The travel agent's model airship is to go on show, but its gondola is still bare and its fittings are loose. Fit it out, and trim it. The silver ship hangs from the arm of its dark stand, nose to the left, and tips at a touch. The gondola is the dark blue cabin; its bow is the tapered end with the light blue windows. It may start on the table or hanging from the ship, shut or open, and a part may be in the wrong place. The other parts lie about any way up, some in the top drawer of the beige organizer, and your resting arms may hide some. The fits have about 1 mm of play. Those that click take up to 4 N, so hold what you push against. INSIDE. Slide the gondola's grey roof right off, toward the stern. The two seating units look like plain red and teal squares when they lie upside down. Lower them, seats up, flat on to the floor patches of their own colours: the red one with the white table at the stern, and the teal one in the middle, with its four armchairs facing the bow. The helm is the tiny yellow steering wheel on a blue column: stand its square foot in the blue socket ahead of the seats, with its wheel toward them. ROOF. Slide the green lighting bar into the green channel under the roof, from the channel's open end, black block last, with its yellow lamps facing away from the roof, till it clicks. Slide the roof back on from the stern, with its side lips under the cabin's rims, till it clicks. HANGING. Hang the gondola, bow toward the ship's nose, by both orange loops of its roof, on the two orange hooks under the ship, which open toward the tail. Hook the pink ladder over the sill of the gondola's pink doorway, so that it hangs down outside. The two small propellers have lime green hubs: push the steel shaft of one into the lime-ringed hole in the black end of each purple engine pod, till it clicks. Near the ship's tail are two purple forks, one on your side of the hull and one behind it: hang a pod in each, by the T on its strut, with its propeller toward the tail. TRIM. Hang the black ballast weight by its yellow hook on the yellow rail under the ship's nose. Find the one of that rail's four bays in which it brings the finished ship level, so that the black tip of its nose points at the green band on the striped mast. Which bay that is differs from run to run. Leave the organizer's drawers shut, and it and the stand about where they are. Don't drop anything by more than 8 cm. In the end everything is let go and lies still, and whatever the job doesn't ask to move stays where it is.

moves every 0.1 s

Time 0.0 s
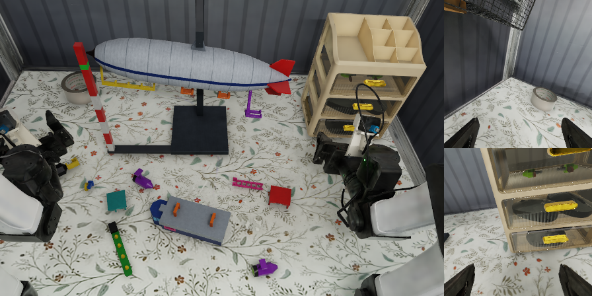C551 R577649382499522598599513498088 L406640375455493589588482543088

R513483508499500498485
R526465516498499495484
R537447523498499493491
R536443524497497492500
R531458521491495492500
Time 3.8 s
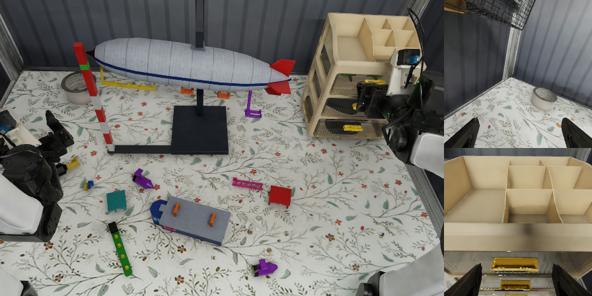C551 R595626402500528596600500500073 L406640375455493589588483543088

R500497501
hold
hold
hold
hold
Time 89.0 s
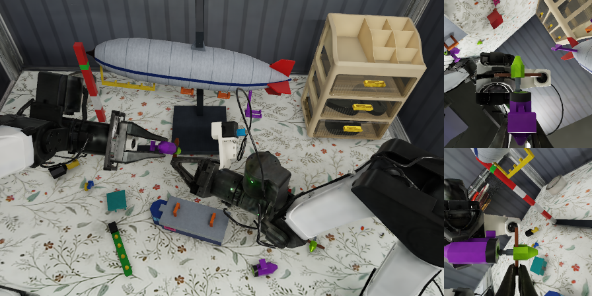C551 R483635351411504546532578554002 L483623348597524507510437577021

R499495499
R499496499
R499497499
hold
hold
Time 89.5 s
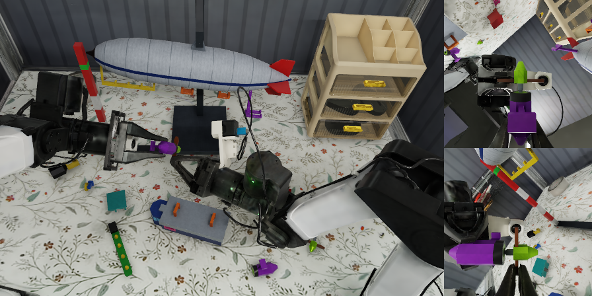C551 R483634350411503546531577555002 L483623347597524507510437577021

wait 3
R499500499
R499498498500499499499
R498496497
R498494496
R497494496
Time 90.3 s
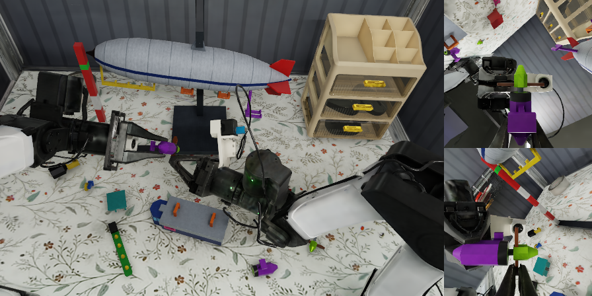C551 R482633350411504545532577555002 L483623347597524507510437577021

R497493495
R497491494
R496490494
R497492495500500499499
R495490494
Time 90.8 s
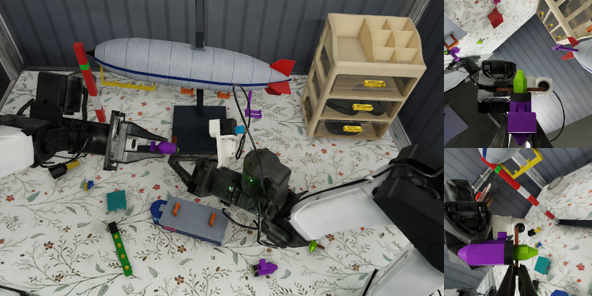C551 R482632349412506547534577554002 L483623347597523507510438577021

R495490494
R495491495502498502499
R495490495503497502499
R495490495503497503499
R495490495503497503499
R495491495502497503499
R495491495502497503499
R495491495502497503499
R495491495502497503499
R495491495502497503499
R498496498501499501499
R500501500500500500499
R500501500500500500514
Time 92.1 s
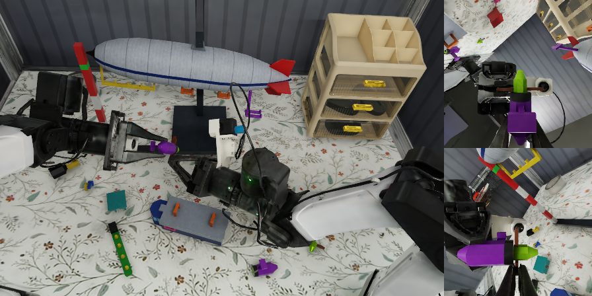C551 R482632349412508547535577553004 L483623347597523507510438578021

R500501500500500500508
R501501501500500500505
R503504503
R503503503
R503503503
R503503503
R503503503
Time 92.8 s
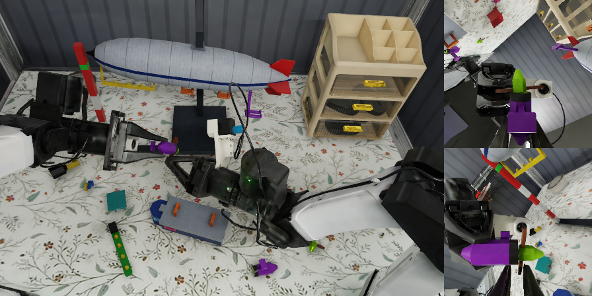C551 R481631348412507546534577554010 L483622347597523507510438578021

R503503503
R503503503
R502503502
R507503500
R512502497
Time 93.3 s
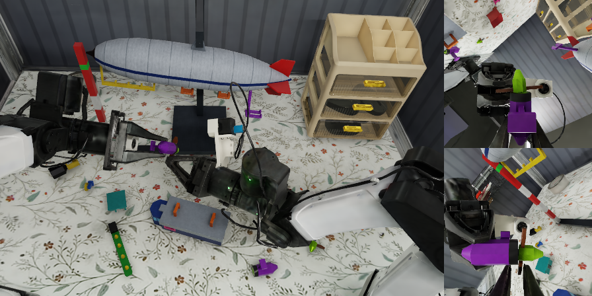C551 R482631348411506546534577554010 L483623347597523507510437577021

R518502493
R522501489
R524500486500500497532 L492508490503503499490
R525502485501500496532 L484515479506507498490
R524511487500500493518 L480517473507509497490
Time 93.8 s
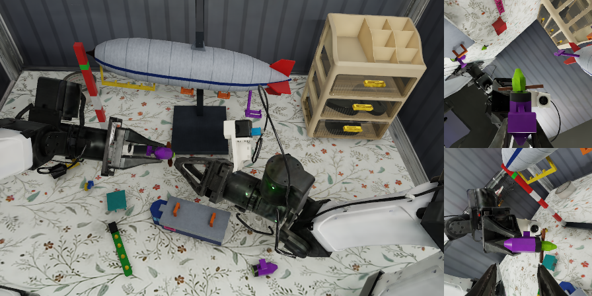C551 R488625343410500544529576559041 L481626347596526508511436576021

R520518488503499488500 L478516467511514495490
R515521488507498484500 L478516464515518493490
R510523490506498484500 L483511468512516493490
R510525489508497482500 L486503473517517491490
R510527489510496480500 L488496477521518490490
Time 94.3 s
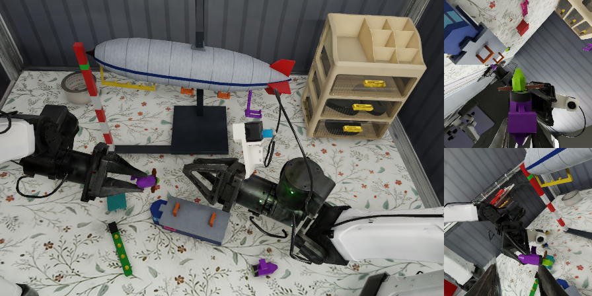C551 R492621337408497539529562573042 L472639338596529495525427564021

R511526487512495478500 L490494484523518489490
R511525486514494477500 L491493487524518489490
R510527486515494477500 L494491489525517491490
R510530487515494476500 L496489491525516492490
R510531488514494476500 L499488491525515493490
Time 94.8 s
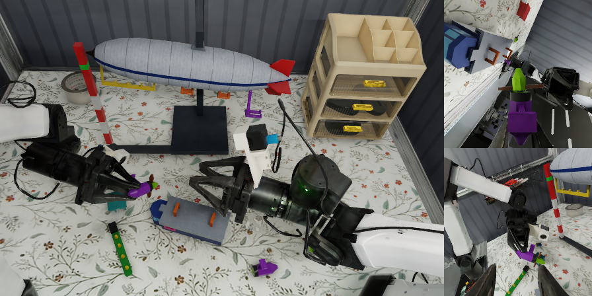C551 R495618330405501530528534590042 L469642335595526481531410532021

R510531489514494476500 L501490493523515494490
R510529490515494476500 L505492491522515495490
R509528492515494477500 L507493492521514495490
R509527494516493477500 L512494490520514496490
R510528496516493478500 L514495491521513496490
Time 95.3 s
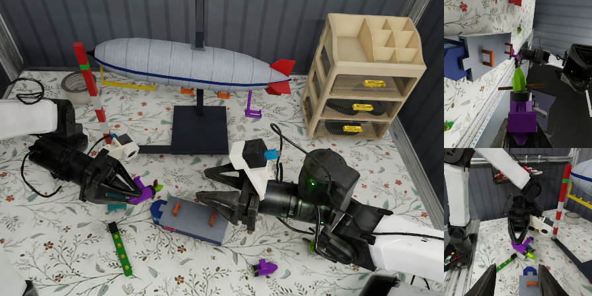C551 R497620325403511522523502597042 L471643331590531470532405499021

R510529497516493478500 L518495494523513496490
R511530496515493478500 L520495496525513495490
R511530497515492478500 L524495498525512495490
R512531499516492478500 L527497500525512495490
R512533501516492478500 L531498503525512496490
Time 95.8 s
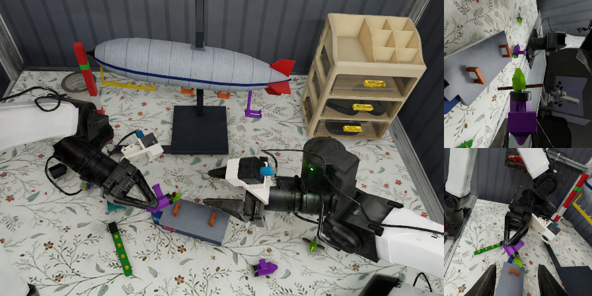C551 R499623325404521518511470595042 L479647328584541463527411464021

R512536501515492478500 L533499504525511496490
R512538502514492478500 L533499507523510496490
R513539502514492478500 L531498509521508496490
R513538503514491478500 L530497510519507496490
R513537504513492479500 L528495510517507496490
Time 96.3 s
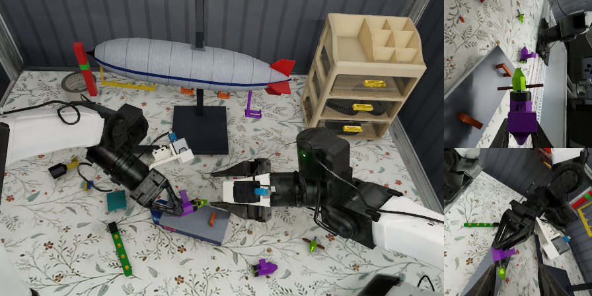C551 R501630328407533516494444582042 L490652328577551462520424438021

R512533501508494482500 L522492509513505496490
R512533500507494483500 L514489508508502495490
R512532500506494483500 L508490506503500496490
R512531502505495484500 L505489503500499496490
R511527499501497487500 L505489501500500496490
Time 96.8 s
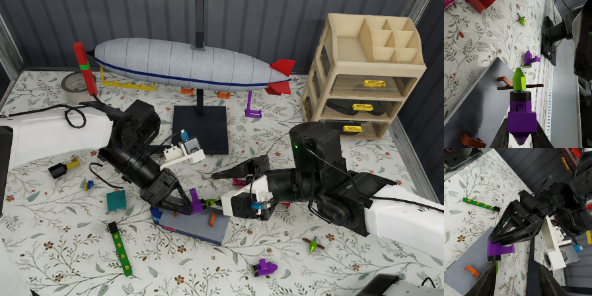C551 R503636330410541516480430569042 L494652329576555464517430431021

R511526497499498488500 L505488501499500496490
R511526497498498488500 L504488500499500496490
R512527499498498487500 L504488500499500496490
R512527500499498487500 L503490499498500496490
R512526499499498487500 L503492498498500497490
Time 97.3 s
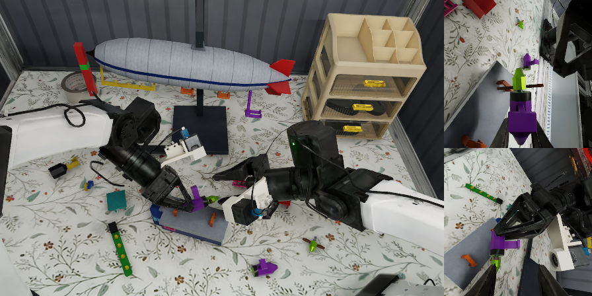C551 R504639332412544516473424559042 L494651330577553464516430430021

R511524497497500488500 L502494498
R510522495494501490500 L501496498
R510520495492502491500 L500497499
R510520495491503491500 L500498500
R510520495490503491500
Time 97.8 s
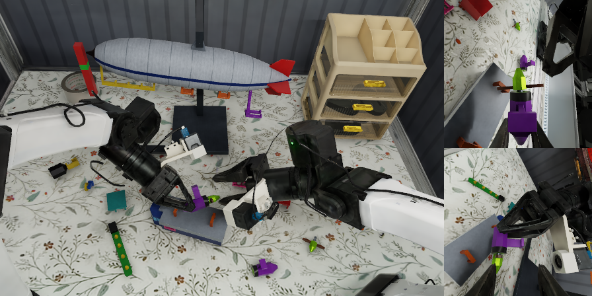C551 R504640332412545516470422555042 L495650330578551464515429432021

R510520495490504492500
R509519495490503492500
R508517495491503493500
R507514495492502495500
R505509495494501497500
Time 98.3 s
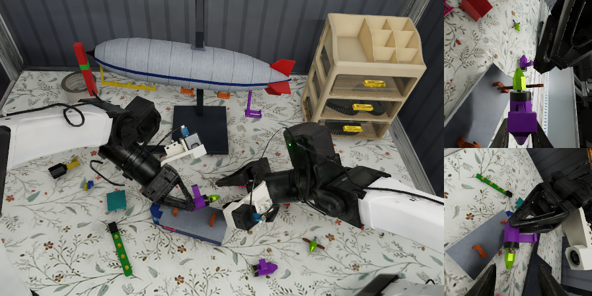C551 R506644332416552515466428560042 L495649330578551464515429431021

R503505497496501498500
R501503497
hold
hold
R499498499
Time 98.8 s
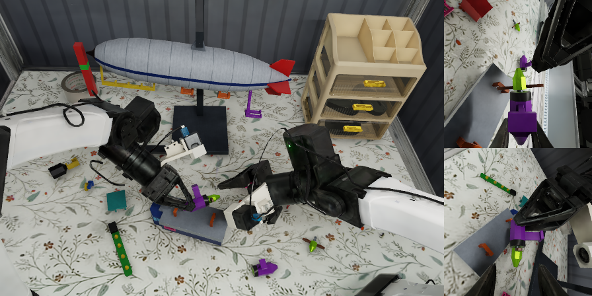C551 R507645331417554514466430563042 L495649330578551464515429431021

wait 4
R495502501
R492504502500500501500
R489506502
R491506502
R492506502500500501500
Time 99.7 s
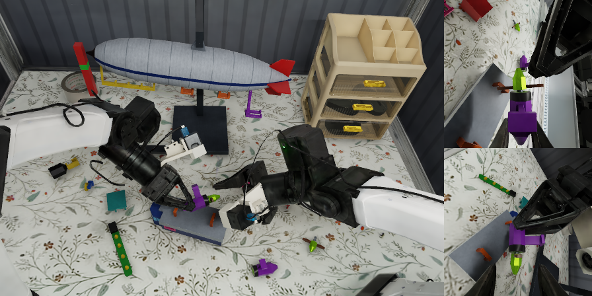C551 R505646332417553514466431564042 L495649330578551464515429431021

R492506502
R491508502499499501500
R491509501
R493508501
R494504500
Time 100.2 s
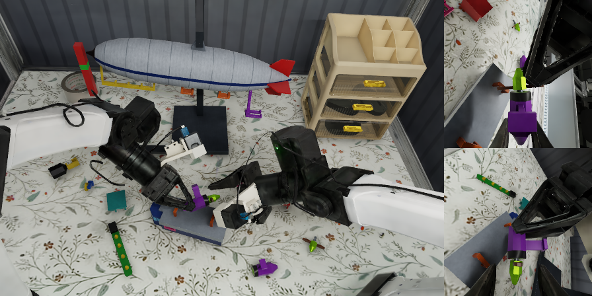C551 R503648332416553513466431564042 L495649330578551464515429431021

R496503500
R497503499
R498504499
R498504499
R499504499
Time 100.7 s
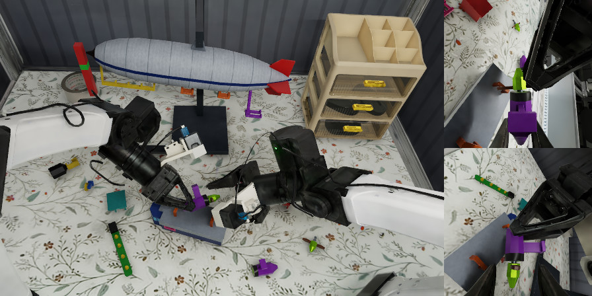C551 R502648333416552514467430564042 L495649330578551464515429431021

R500504499
R500503499
R501503499
R500502499
hold
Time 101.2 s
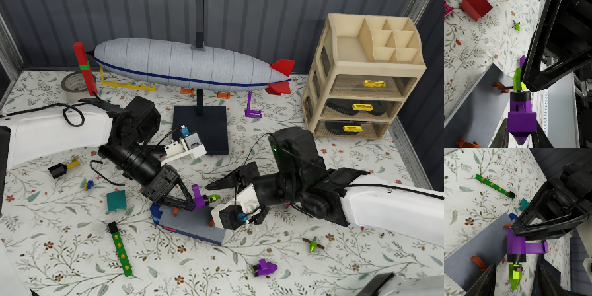C551 R502648332416553513467431564042 L495649330578551464515429431021

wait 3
R498502500
R495503500
R495503500
R495503502499501501500
R494502503
R495502502
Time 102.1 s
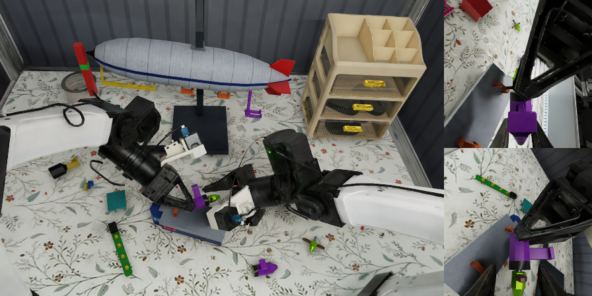C551 R500650332416553513467432565042 L495649330578552464515429431021

R496500501
R498498502
R499498502
hold
hold
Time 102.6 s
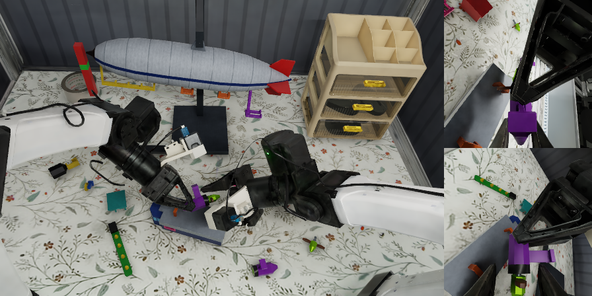C551 R499650332416553513467431565042 L495649330578552464515429431021

R500499501500500500470
R500499501500500500470
R500499500500500500484
R500500500500500499491
R500500500500500499491
R500500500500500500491
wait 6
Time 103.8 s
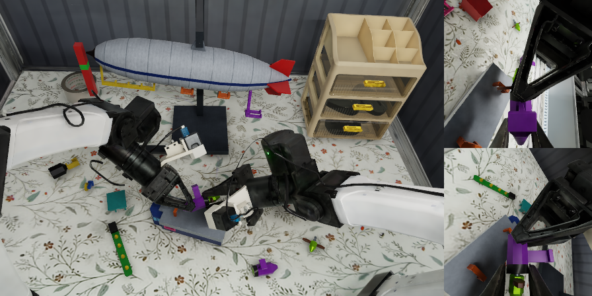C551 R499650333416552513467431565022 L495649330578552464515429431021

L500500500500500500517
L500500500500500500517
L500500500500500500513
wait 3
L496497501
L492494503
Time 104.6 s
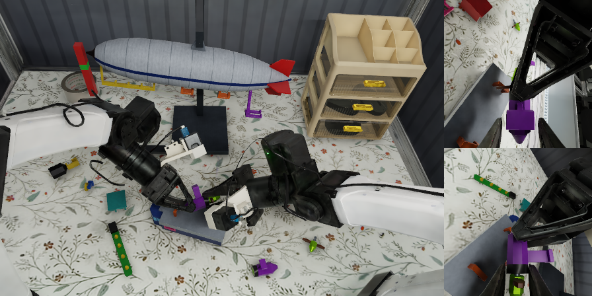C551 R499651333416553513467431565022 L495649330578552464515429431037

L487491506
L484489508
R509497511506501501490 L479487508
R519496523512502501490 L476486507
R522495526514502502490 L478489504
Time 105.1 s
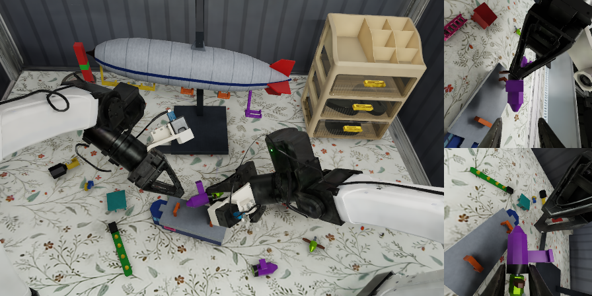C551 R501651335416553516468430564022 L489643335579552466515431429037

R524494530518502503490 L485496499497501501500
R521493530520500503490 L492503494495502502500
R518492527519499503490 L496506494495502502500
R515493531520499503490 L497507496496501502500
R513494534520499504490 L498507498497500502500
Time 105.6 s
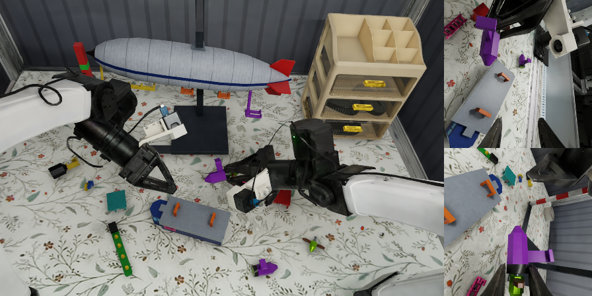C551 R510650350417546531473418550022 L486641335579551466514431429037

R511495531519499503490 L498507499497500502500
R511495535520500504490 L498507499497500502500
R511493537523500505490 L498507499497500502500
R510493535521500505490 L498504499
R514494536523501505490 L499502500
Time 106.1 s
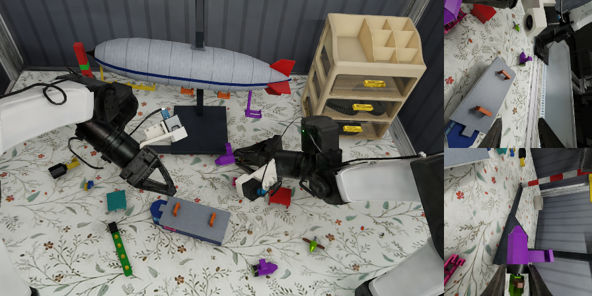C551 R515653362417538541477410538022 L486642334578552464515429431037

R515492536525501506490
R515493533523501505490
R520494531523501506490
R524490531524501506490
R523490528522501506490
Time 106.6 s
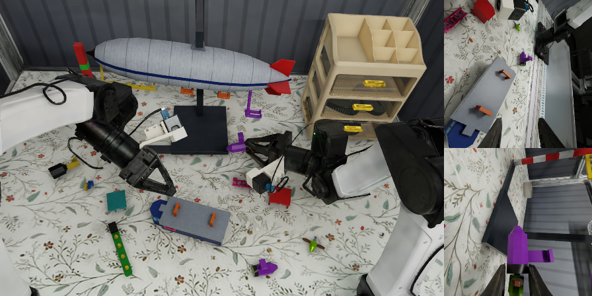C551 R523658376417524551485403521022 L486642334578552464515429431037

R524483530523502506490
R523476531524501506490
R521476528521501506490
R520472529517502506490
R517469529515502506490
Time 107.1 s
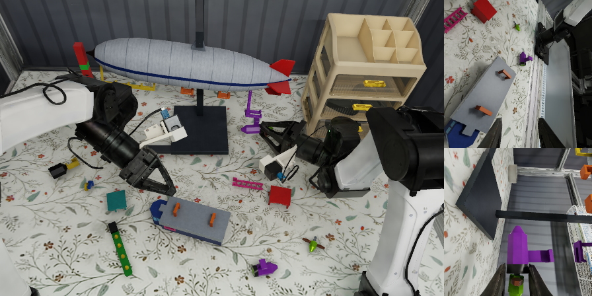C551 R531654389418507557492400501022 L486642334578552464515429431037

R514471526512502505490
R513473526510503505490
R510478522507502504490
R508480522505502504490
R508484518504503503490
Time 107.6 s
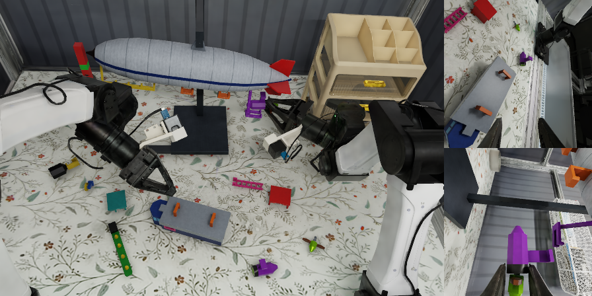C551 R533644398419496558497401489022 L486642334578552464515429431037

R508488515503503503490
R508491513502503502490
R508492513502503502490
R508492512502503502490
R508494512501503502490
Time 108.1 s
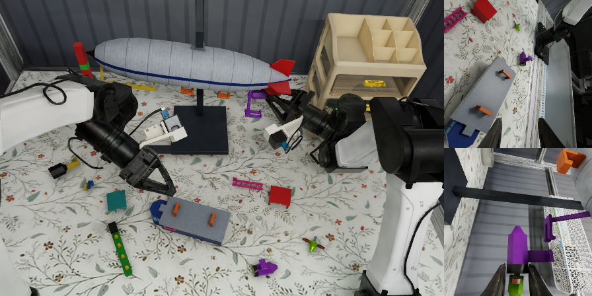C551 R533640402419493558499401486022 L486642334578552464515429431037

R508495511501503501490
R508494511501503501490
R508495510501504501490
R508498509499503501490
R508501507499503501490
